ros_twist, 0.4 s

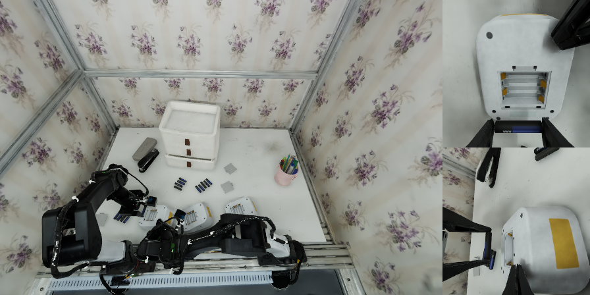R 138 197 65, 79 39 -47, -15 -63 -77, 0. L 193 275 65, -6 -33 -94, -98 17 0, 44. Camera -145 -16 882, 64 -7 -77, -6 -100 3

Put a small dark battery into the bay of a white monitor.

right_twist: {linear: {x: 0.000, y: 0.000, z: 0.000}, angular: {x: 0.00, y: 0.00, z: 0.00}}
right_gripper: {position: 0.000}
left_twist: {linear: {x: -0.002, y: 0.000, z: -0.003}, angular: {x: 0.00, y: 0.00, z: 0.00}}
left_gripper: {position: 0.033}
